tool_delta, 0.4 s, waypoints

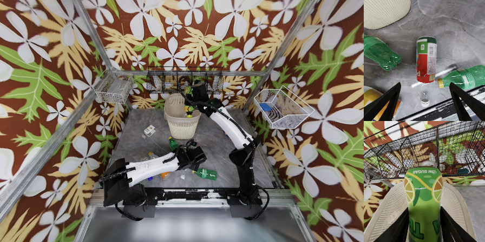R 53 460 561, -26 47 84, 95 27 14, 54. L 44 690 235, 14 92 35, 91 2 -41, 95. Camera 797, 0 78 63, 100 0 0

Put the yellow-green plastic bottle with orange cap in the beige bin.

R503500498500500500519 L498505529498501504501
